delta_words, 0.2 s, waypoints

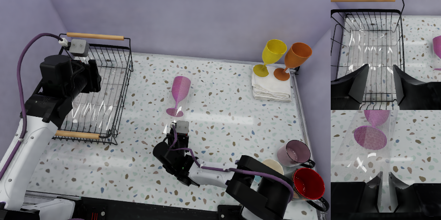R 58 809 300, 16 31 94, 99 -6 -15, 14. L -253 591 417, 8 49 87, 100 1 -10, 49. Camera 867, 0 90 44, 100 0 0

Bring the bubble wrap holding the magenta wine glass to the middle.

R right 18 up 13 near 40 tipaway 2 ccw 1 tipleft 2 close 14 L tipaway 0 open 1
